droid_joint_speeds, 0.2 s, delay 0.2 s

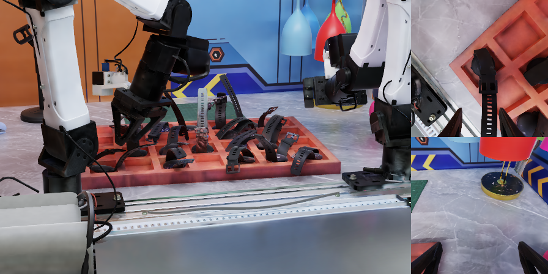R joints 4 89 19 46 11 3, 374 -318 82, 91 -15 -40, -14 -99 4, 96. L joints -60 84 54 -75 -16 -108, 128 181 91, 12 36 -93, 74 -66 -16, 46. Camera -1071 299 471, 93 -21 -30, -22 -98 0

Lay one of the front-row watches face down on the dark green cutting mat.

[0.00, 0.00, 0.00, 0.00, 0.00, 0.00, 0.00, 0.02, 0.01, -0.10, 0.12, 0.00, 0.02, 0.52]
